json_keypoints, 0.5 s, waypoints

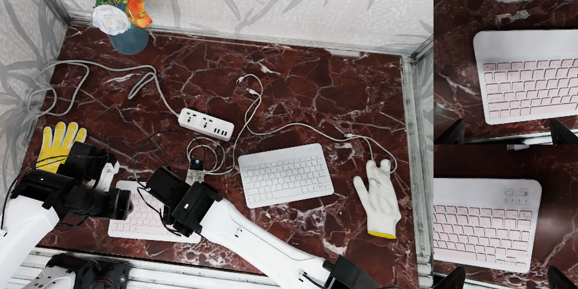R 176 69 72, -1 15 -99, 6 -99 -15, 79. L 167 260 70, -3 -13 -99, 5 -99 13, 79. Camera 141 2 777, 29 3 -96, 12 -99 0
{"right": {"points": [177.1, 51.4, 190.5, 173.1, 118.1, 79.2, 178.6, 20.2, 64.5]}, "left": {"points": [170.3, 275.0, 188.8, 169.3, 210.9, 76.0, 164.2, 308.7, 63.6]}}

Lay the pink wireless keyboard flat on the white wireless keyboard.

{"right": {"points": [177.0, 51.3, 190.5, 173.1, 118.6, 79.3, 178.6, 19.9, 64.3]}, "left": {"points": [174.0, 272.5, 191.8, 176.4, 204.9, 81.0, 171.9, 303.0, 65.6]}}
